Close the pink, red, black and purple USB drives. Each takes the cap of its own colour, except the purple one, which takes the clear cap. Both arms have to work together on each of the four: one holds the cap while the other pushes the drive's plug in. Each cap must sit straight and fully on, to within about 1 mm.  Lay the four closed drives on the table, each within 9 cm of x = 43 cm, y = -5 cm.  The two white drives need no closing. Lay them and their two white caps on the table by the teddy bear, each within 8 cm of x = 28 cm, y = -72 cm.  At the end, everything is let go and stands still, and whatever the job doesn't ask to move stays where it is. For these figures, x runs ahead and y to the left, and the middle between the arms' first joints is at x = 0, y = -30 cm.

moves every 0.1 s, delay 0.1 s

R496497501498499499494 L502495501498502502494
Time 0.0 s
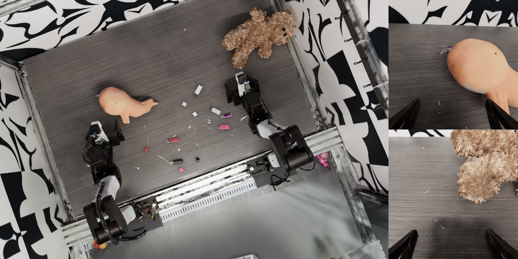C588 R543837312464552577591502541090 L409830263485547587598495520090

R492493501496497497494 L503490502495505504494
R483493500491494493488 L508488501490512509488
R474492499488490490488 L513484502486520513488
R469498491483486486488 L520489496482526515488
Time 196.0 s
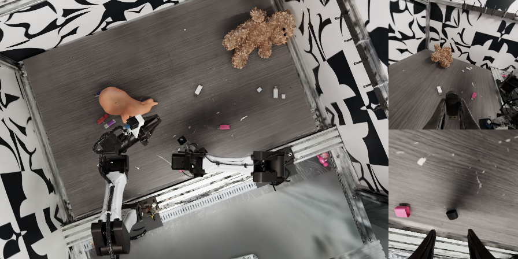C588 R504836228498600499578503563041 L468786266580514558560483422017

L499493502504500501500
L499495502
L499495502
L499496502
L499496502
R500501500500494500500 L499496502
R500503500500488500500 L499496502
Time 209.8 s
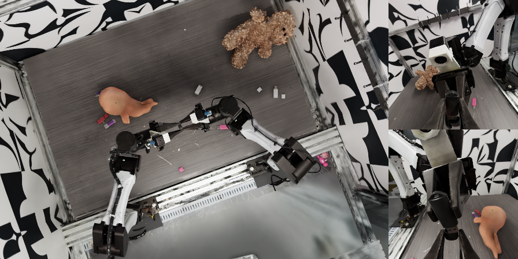C588 R487785260407500462462503592017 L488776259593509536532528410017

L501506499497501500500
L501506499497500500500
L501506499497501501500
L500506499497501501500
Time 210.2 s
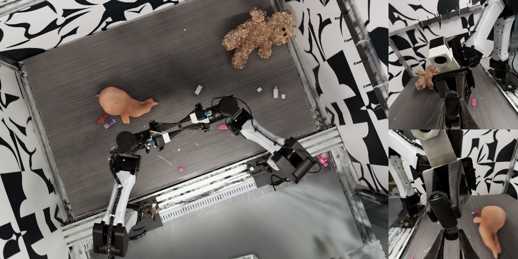C588 R487785260407500462462503593017 L488776259593509536532528410017

L500506499496500501500
L500506499496500501500
L500506499496500501500
L500506499496500501500
L500506500496500501500
L500506500497500501500
L500505500
L500505499
L499505498
L498506498497499500500
L498506497497499500500
L497507497497498500500
L496508497496498501500
L497508498496498501500
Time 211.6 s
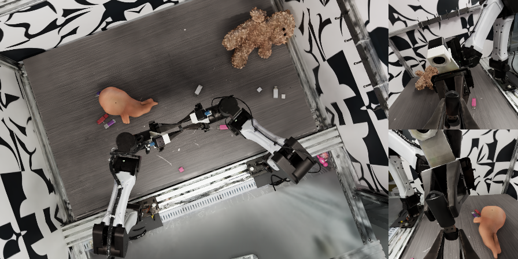C588 R487785260407500462462503593017 L488776258593509536532528410017

L497508499496498501500
L497507500497498500500
L497507500497498500500
L497508500497499500500
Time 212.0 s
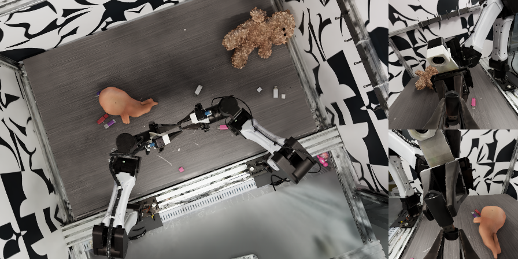C588 R487785260407500462462503593017 L488776258593509536533528410017

L497508500496499501500
L497508500496499501500
L497508500496499501500
L497507500496499500500
L499501501496498500500
L500495502496498500500
L500492502496498501500
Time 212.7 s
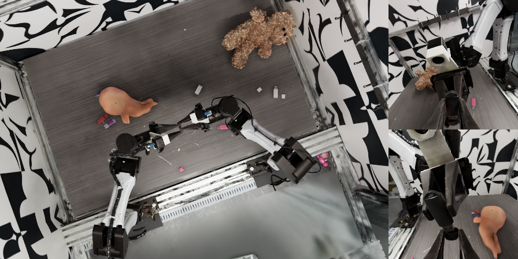C588 R487785260407500462462503593017 L488776258593509536533528410017

L500488502497498500500
L499487501
L499484501
L499482501
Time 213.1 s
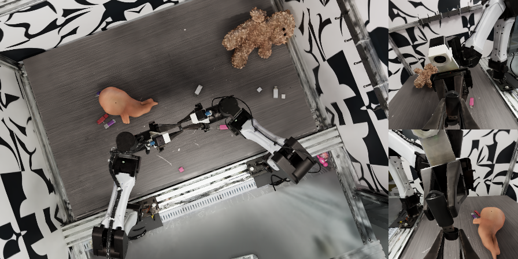C588 R487784260407500462462502593017 L488775258592511536533524409017

R500503500 L499479500
R500504499 L495481500
R500505499 L493482499504499500500
R501505500 L490483499504499499500
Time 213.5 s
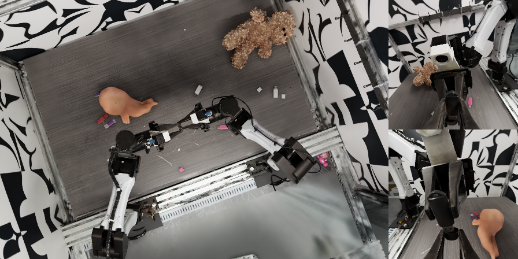C588 R487783261407499462462500593017 L488774258592513536533521408017

R501505500 L489484498505500499500
R500506500 L487484498505500499500
R500506499498500498500 L487485499506500500500
R500507499498500498500 L489485499506499500500
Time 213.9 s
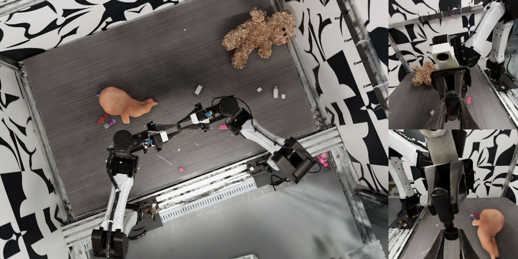C588 R487783260408499462462500592017 L486774257593513535533519407017

R501507500497500497500 L493484499507499500500
R501508500497500497500 L496482499509499500500
R501510500496500496500 L496481500509499500500
R501510499496500496500 L496482500509499500500
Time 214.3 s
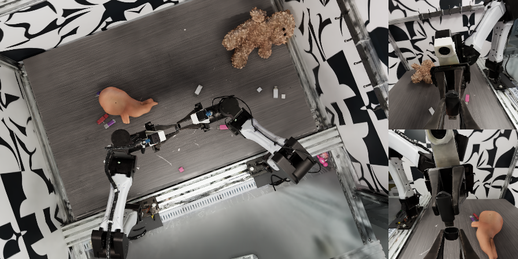C588 R487782261408498462462498592017 L485775257593514535533517407017

R501510499496500496500 L496482500509499500500
R501510499496500496500 L496481501509499500500
R501510499496500496500 L496481501509499500500
R501510499496500496500 L496481501509498500500
R501510499496500496500 L496481502510498500500
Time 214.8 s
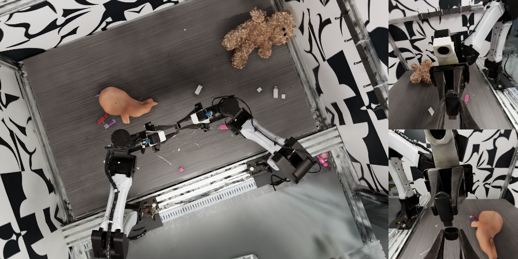C588 R487782261408498462462498593017 L485775257593514534532516407017

R501510499496500496500 L496481502510498500500
R501510499497500496500 L496480502510498500500
R501509499497500497500 L496480502511498500500
R501507499498500498500 L496480502511498500500
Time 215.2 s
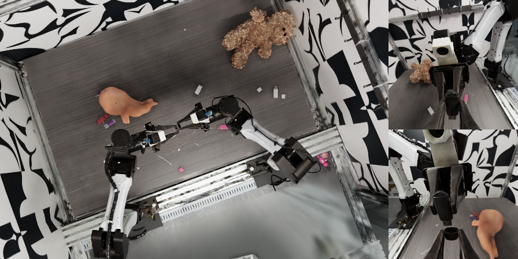C588 R487783261407499462462500593017 L485775257593514534532516407017

R501506499 L496479502511498500500
R501506499 L496479502511498500500
R501506499 L496480502511498500500
R501506499 L496479502511498500500
R501506499 L496479502511498500500
R500505499 L496479502511498500500
R500503500 L496479502511498500500
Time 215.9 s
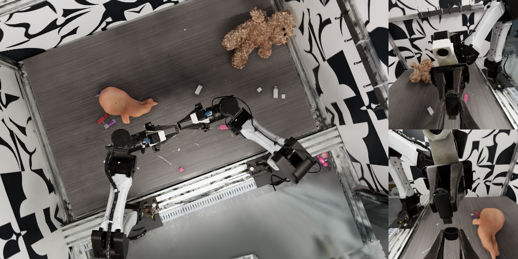C588 R487784261407499462462501593017 L485775257593514534532515407017

L496479502511498500500
L496480502511498500500
L497482502510499500500
L498486503507499500500
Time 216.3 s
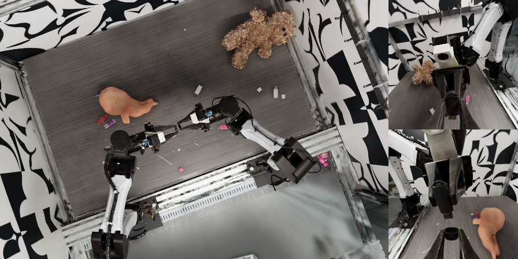C588 R487784260407499462462501593017 L484773256593513535532520407017

L498491503505499500500
L498493503503499499500
L499493503503499499500
L499494502
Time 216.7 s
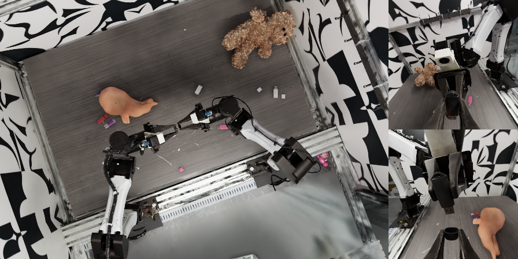C588 R487784260407499462462501593017 L484772257593512536533523408017

L499495502
L499496502
L499497502
L499497502
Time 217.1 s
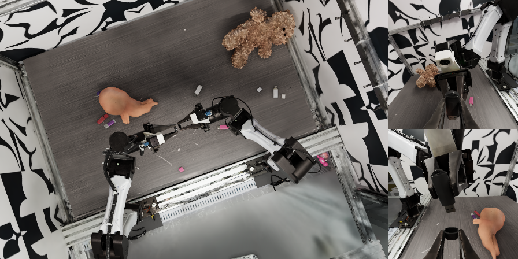C588 R487784260407499462462502593017 L484771257593511536533524409017

L502499503
L506502505
L509504506
L510507508500499500500
L508509508
